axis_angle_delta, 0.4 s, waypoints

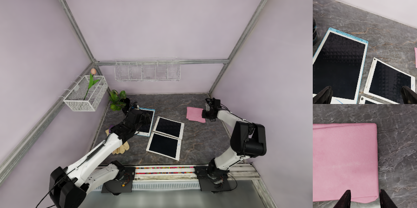R 409 -378 69, 47 -10 -88, -20 -98 0, 40. L 312 151 203, 75 -22 -62, 2 -94 34, 90. Camera -46 59 793, 63 0 -77, -1 -100 0

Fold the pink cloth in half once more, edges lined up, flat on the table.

right position: 1.3 -2.0 -3.5; rotation: -0.06 -0.13 0.99 0.3; gripper: 4.0
left position: 0.0 0.0 0.0
